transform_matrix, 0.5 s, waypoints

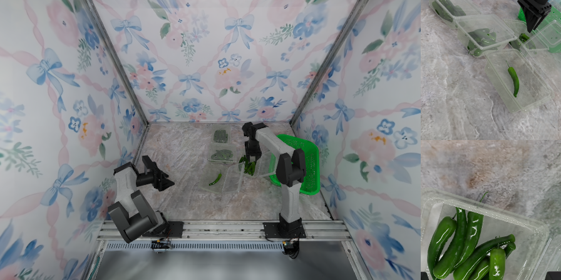R 353 -188 78, 6 -13 -99, -3 -99 13, 34. L 204 281 128, 45 -79 -41, -70 -60 39, 74. Camera -126 59 886, 62 1 -78, 1 -100 -1
right matrix: 0.998 -0.028 0.056 0.353 -0.021 -0.991 -0.131 -0.188 0.059 0.129 -0.990 0.078; gripper: 0.034
left matrix: 0.555 -0.700 0.448 0.204 -0.117 -0.599 -0.792 0.281 0.823 0.388 -0.415 0.128; gripper: 0.074

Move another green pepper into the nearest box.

right matrix: 0.996 -0.063 0.058 0.364 -0.053 -0.986 -0.158 -0.202 0.067 0.154 -0.986 0.031; gripper: 0.033
left matrix: 0.554 -0.701 0.449 0.204 -0.115 -0.599 -0.793 0.281 0.824 0.388 -0.413 0.128
